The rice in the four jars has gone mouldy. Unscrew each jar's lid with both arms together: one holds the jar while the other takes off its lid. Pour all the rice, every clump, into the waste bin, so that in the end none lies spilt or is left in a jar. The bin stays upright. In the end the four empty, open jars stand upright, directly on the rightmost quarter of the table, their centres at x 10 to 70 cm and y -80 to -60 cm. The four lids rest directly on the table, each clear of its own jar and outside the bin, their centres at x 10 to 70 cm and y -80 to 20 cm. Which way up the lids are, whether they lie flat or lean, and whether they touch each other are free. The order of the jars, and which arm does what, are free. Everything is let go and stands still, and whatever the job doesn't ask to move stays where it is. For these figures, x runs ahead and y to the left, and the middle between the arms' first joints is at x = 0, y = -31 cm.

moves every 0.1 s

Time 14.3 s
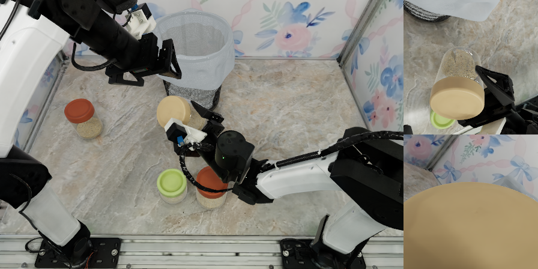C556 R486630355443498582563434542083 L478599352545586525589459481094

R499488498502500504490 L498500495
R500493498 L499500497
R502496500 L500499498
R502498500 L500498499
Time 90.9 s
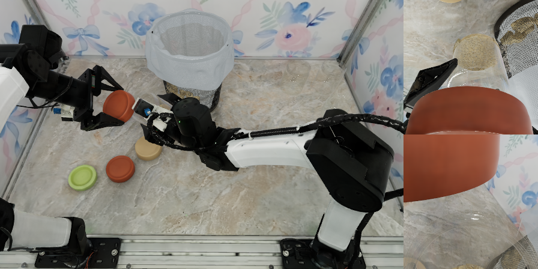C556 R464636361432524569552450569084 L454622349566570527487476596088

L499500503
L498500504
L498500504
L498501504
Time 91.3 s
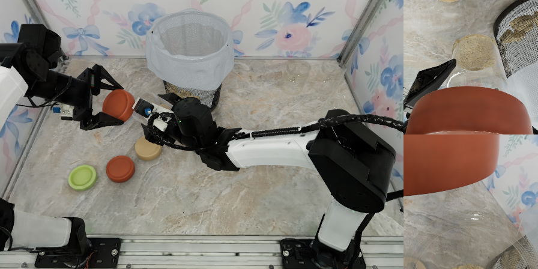C556 R464636361432525569552450569084 L454622349566570527488474596088

L499502503
L500504502
L500504502
L500503502
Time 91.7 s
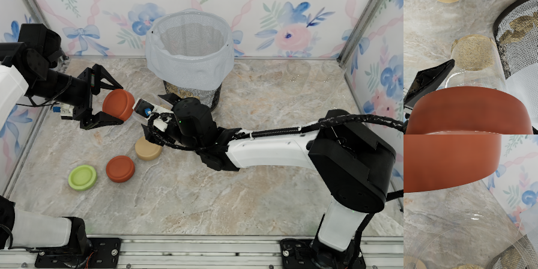C556 R464636361432525569552450569084 L453622350566570527488475596088

L500502501
hold
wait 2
R507501501498504496490 L489506495499499505490
R515503502497507491490 L478513490497498510490
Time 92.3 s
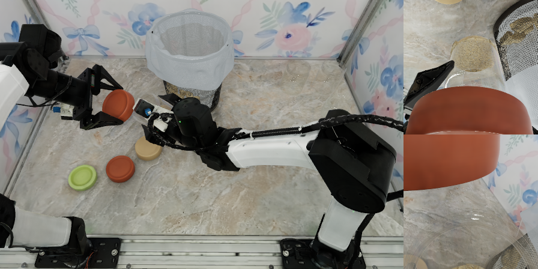C556 R464636361432526569552450570084 L453623350566570526488475596088

R531489503496513487490 L461521490496493515490
R543472504498517485490 L449527490496489519490
R554450504500521486490 L450539504494487520490
R559436504503522487490 L456549516492486520490
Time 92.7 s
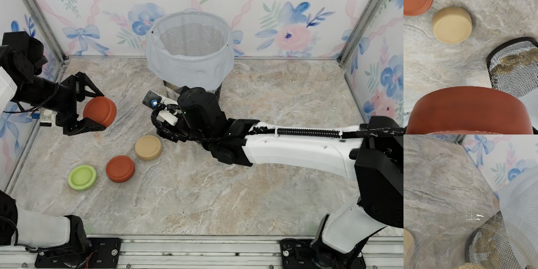C556 R478628361447535577555445563084 L439630350552580530480477595088

R562432505505523487490 L471562526487489519490
R563436507505523487490 L479574533484489519490
R558441518505525487490 L485581534484491518490
R552443528506526487490 L489580533486493518490
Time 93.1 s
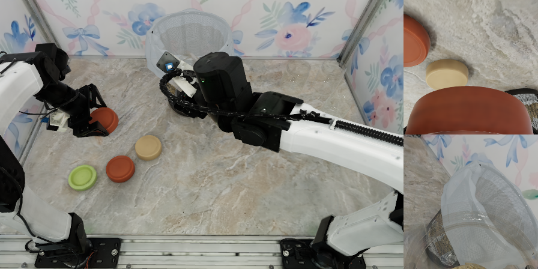C556 R494602364465531588564439547084 L434651358538591518476491597088

R551445542508530488490 L491576525490495514490
R551450551509533488490 L493573517494496511490
R547465560508533482490 L495559504496497507490
R544476565507532478490 L498547497497499505490
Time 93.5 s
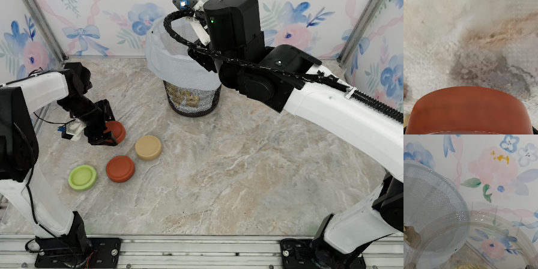C556 R509582380495521598571432518084 L433672362531595510474498597088

R528488568504523464490 L499533494497499504490
R513497569500514453490 L499527491496499504490
R492509566495503443490 L499519491496500503490
R479520562491496437490 L499514491496500503490
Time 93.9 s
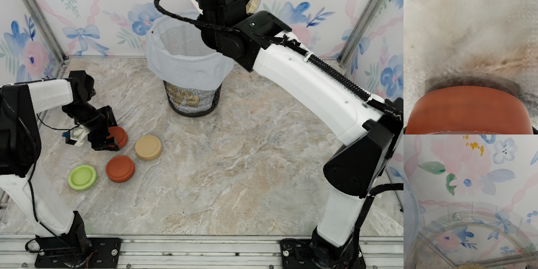C556 R513578402515515598543410507084 L433677362531595510474499597088

R476527554489492435490 L500507491497500502514
R478530548488491435490 L500503491497500501506
R486526533488491436490 L500503490497500501505
R492519522489491437490 L500504490497500502500
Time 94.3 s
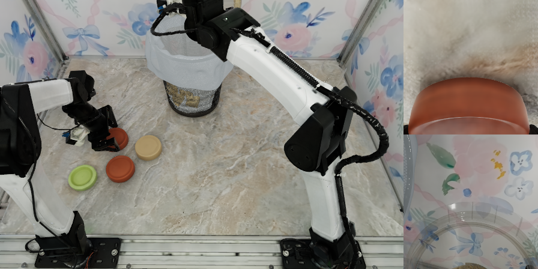C556 R508585415516515598486403517084 L433677362531595510474499597093

R497515512490492445490 L501504490497501501500
R498511508492493454490 L500504490497501502500
R498512508494495467490 L500504490497500502500
R498515507495497476490 L501504490497500502500
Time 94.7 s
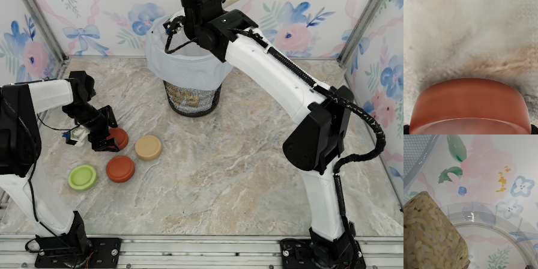C556 R508586416515515598448417520084 L433678361531595509474499597093

R498514507496498484490 L499503491497500502500
R498512506497499490490 L499501494
R499509506498500493490 L500500496
R499509506498500495490 L500499496
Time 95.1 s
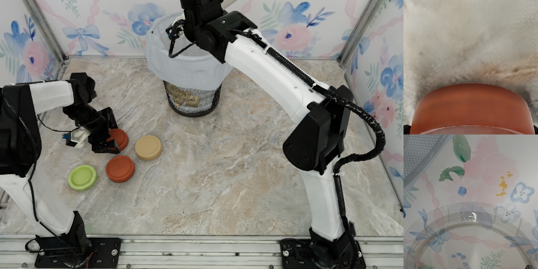C556 R508587416514515598442422521084 L433678360530595508474500597093

R499509506499500496490 L500499496
R499510506499500496490 L500499497
R499510506499500496490
R498511505498500497490
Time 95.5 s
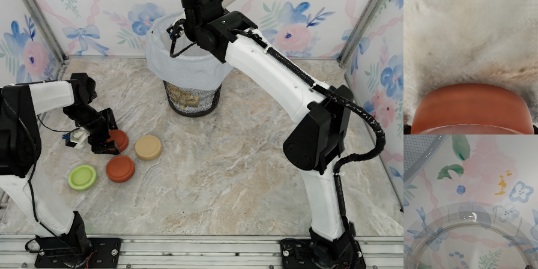C556 R508586416515514598440423520084 L433678359530595507475501597093

R498511504498500498490
R497510503
R498507502
R499502500
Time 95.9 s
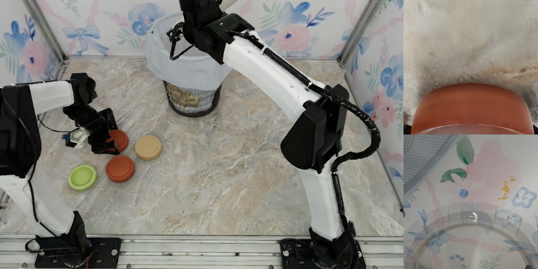C556 R508589417515515598439424521084 L433678359530595507474501597093

hold
hold
hold
hold
hold
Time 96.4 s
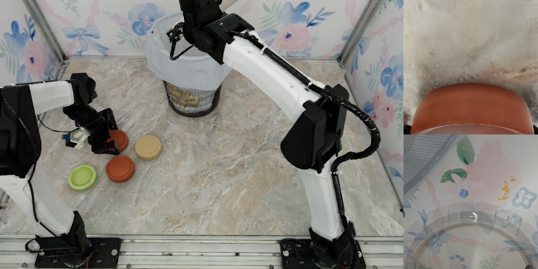C556 R508589417515515598439424521084 L433678359530595507474501597093

hold
hold
hold
hold
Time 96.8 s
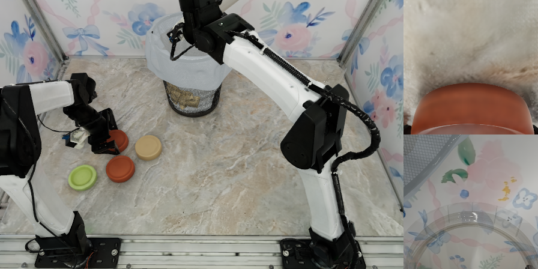C556 R508589417515516598438424522084 L433678359530595507474501597093

hold
hold
hold
R500498500
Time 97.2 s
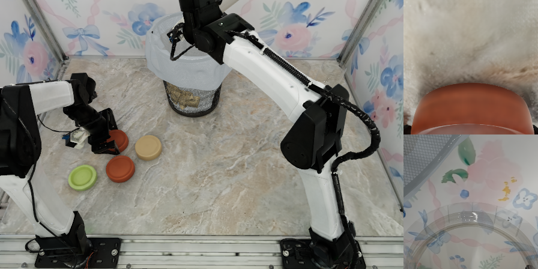C556 R508589417515516598438424522084 L433678359530595507474501597093

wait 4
R503495498503501510490 L500492495497500499500
R505490496505502520490 L500485489494500499500
R513485491508504534490 L500466490494500499500
R521478486510505545490 L499449494496500500500
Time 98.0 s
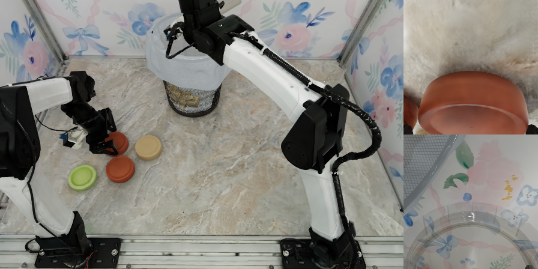C556 R508592417514517597451415522084 L433673357530595503474505597093

R532468479513507555490 L499449504502500500500
R539456473516509562490 L499458508505500500500
R543458473518510566490 L499479503
R544466476519510567490 L500493501
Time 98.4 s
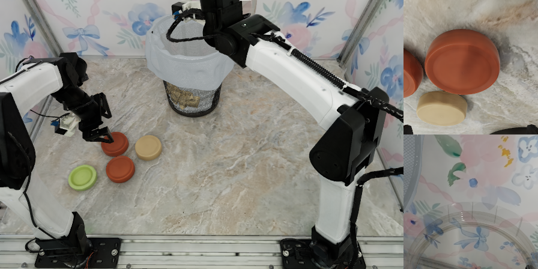C556 R518586411515516598502401515084 L433661359529595508474500597093

R547487484519509565490 L500498501
R550504490519509564490 L500498502
R555519493519508560490 L500498503
R556524492521508557490 L500498504
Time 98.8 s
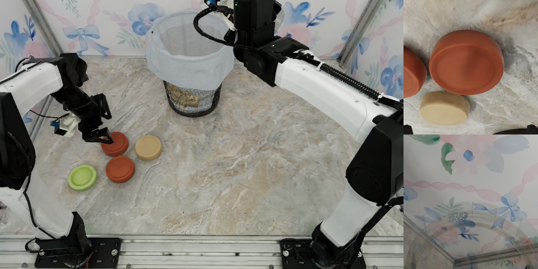C556 R534595408520515597554416502084 L433661359529595507475501597093

R555525488522508553490 L500498504
R553523485524507551490 L500498504
R549522482526506549490 L500501502
R547524481527506547490
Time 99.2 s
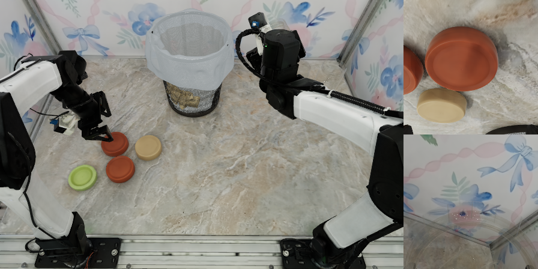C556 R550611405525514596580441488084 L433660360529595508475500597093

R542532483525505544490 L500503499
R538540486523504541490 L500503499
R541540490522503537490 L500503500
R544542495520503534490 L500503500
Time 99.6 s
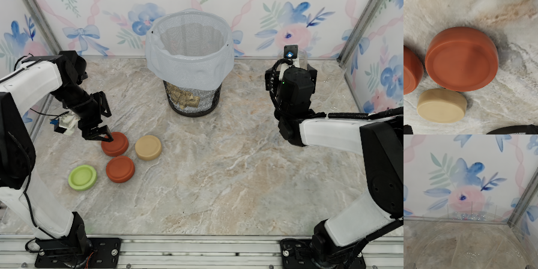C556 R565629401530510595593476473084 L433660360529595508475500597093

R547543497517504528490
R548540497516504523490
R533540495513503515490
R519543493509502509490
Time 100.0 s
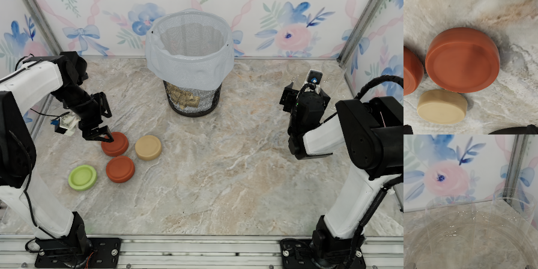C556 R582649401536512592593498464084 L433661360530595507475501597093

R505535492506500504490
R499526493504499502490
R499514494504499502490
R499512494503499501490
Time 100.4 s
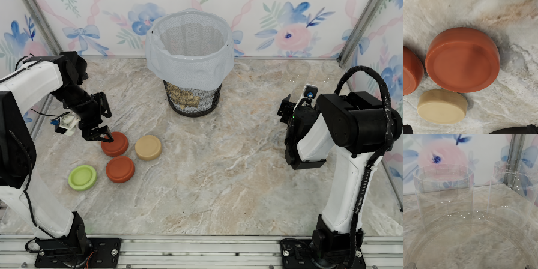C556 R584663400537513592593499463084 L433661360530595507475501597093

R500509494
R500508494
R499507494497500500514
R498507495496501499510
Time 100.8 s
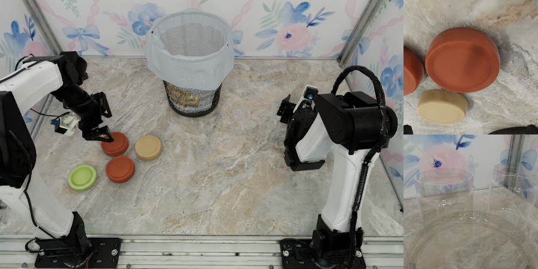C556 R584663400536510593593501463088 L433661360530595507475501597093

R499507495496501499509
R500505495497501499500
R500503495
R500502496
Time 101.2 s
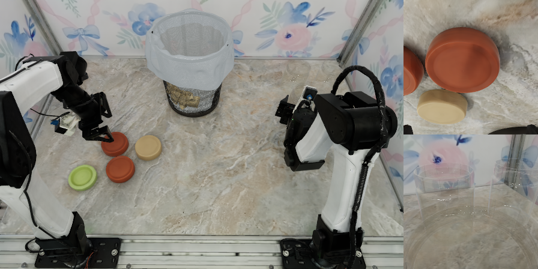C556 R583664400536512592593500463092 L433661360530595507475501597093

R500502496
R501502496
R501501496
R501501496
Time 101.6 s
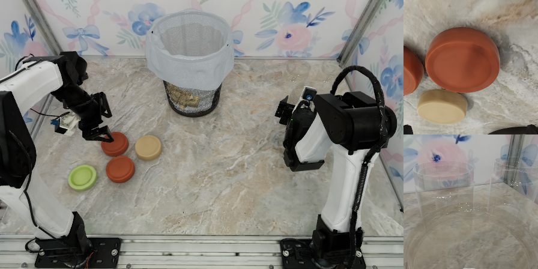C556 R583664400537513592593500463092 L433661360530595507475501597093

R501500497
R500499498
R500497500
R500497500
R500497500
R500497500
R500497500
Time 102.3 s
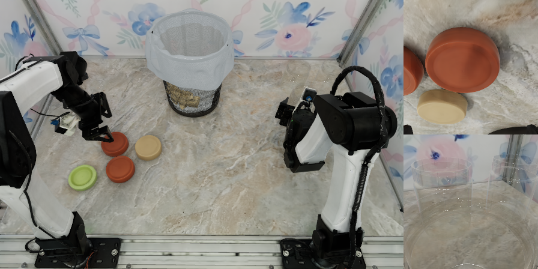C556 R584665399537513592593499462092 L433661360530595507475501597093

R500498501
hold
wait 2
R499498494499500500500
R498496488498501500500
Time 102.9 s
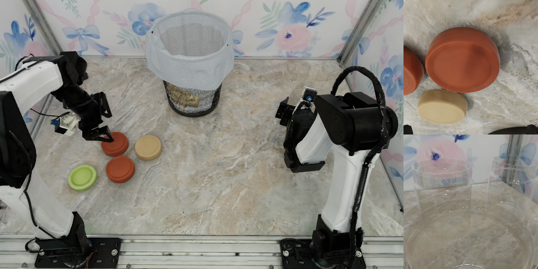C556 R584664398537513592593499462092 L433661360530595507475501597093

R493491475495502500500
R489488466493502500500
R488488466489502500500
R491491470486502501500
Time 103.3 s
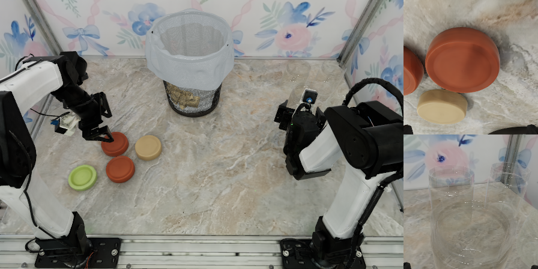C556 R579656389537516592593497464092 L433661360530595507475501597093

R494492474484503502500
R496494473483503503500
R497494473485502503500
R498492474488502502500
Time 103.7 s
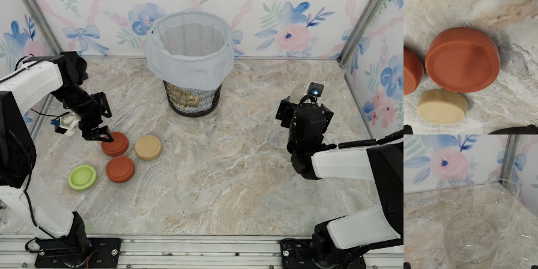C556 R576645382536522591593497464092 L433661360530595507475501597093

R498492481492502502500
R498491489497501502500
R500497496498501502500
hold
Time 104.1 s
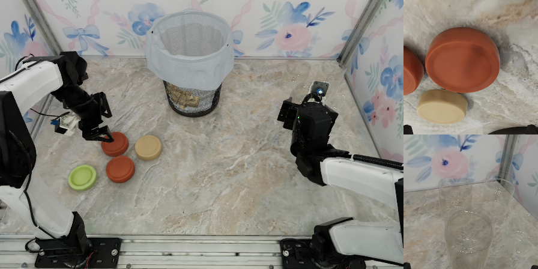C556 R576642378535525590593497464092 L433661360530595507475501597093

hold
hold
R500499502
R500498503
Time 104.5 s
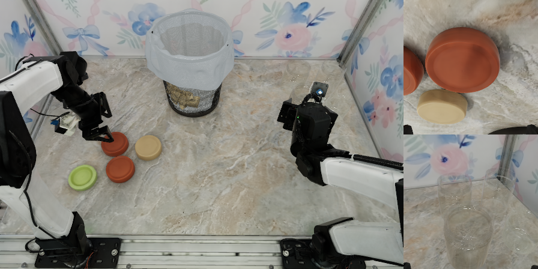C556 R576643377536526590593497464092 L433661360530595507475501597093

R500497503
R500498502
hold
R500503500
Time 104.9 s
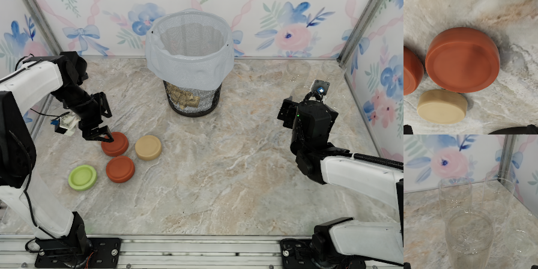C556 R576642378536525590593499463092 L433661360530595507475501597093

R500503500
R500502500
hold
hold
